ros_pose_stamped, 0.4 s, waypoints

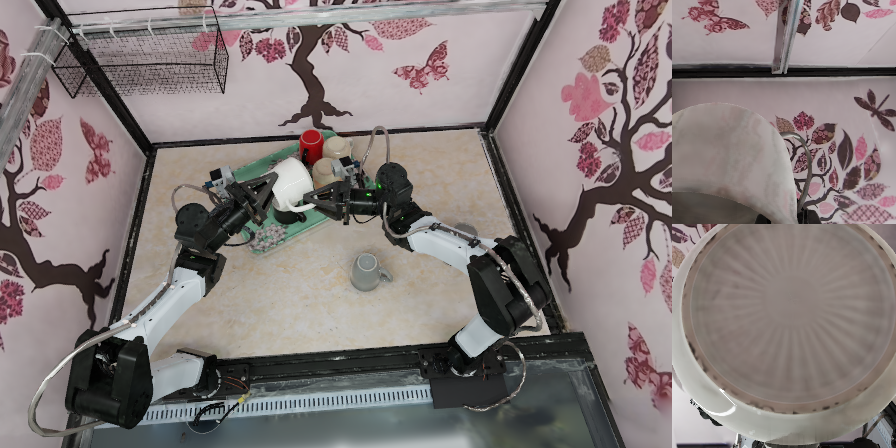R 315 25 284, 14 99 0, -2 0 -100, 13. L 346 101 320, 66 -74 12, -6 10 99, 11. Camera -130 -11 956, 49 -2 -87, -7 -100 -2
right_pose: {position: {x: 0.3154, y: 0.0249, z: 0.2842}, orientation: {x: -0.706, y: 0.056, z: -0.045, w: 0.704}}
right_gripper: {position: 0.0127}
left_pose: {position: {x: 0.3460, y: 0.1009, z: 0.3197}, orientation: {x: 0.617, y: 0.244, z: 0.258, w: 0.702}}
left_gripper: {position: 0.0108}

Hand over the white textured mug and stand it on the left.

right_pose: {position: {x: 0.3160, y: 0.0251, z: 0.2804}, orientation: {x: -0.707, y: 0.057, z: -0.041, w: 0.703}}
right_gripper: {position: 0.0440}
left_pose: {position: {x: 0.3462, y: 0.1013, z: 0.3215}, orientation: {x: 0.613, y: 0.243, z: 0.260, w: 0.705}}
left_gripper: {position: 0.0000}
